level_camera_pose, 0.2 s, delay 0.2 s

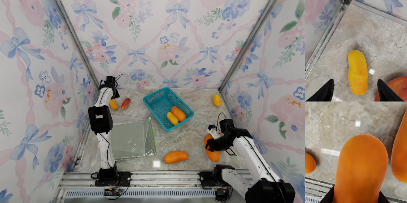R 359 786 269, -18 98 10, 98 17 14, 50. L -340 770 671, -33 84 43, 87 9 48, 69. Camera 882, 0 78 63, 100 0 0
R590696317482598510598517514050 L415692418467584543587509548069

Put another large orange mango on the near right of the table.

R590699320482597518598516507046 L415692418467584543587509548070
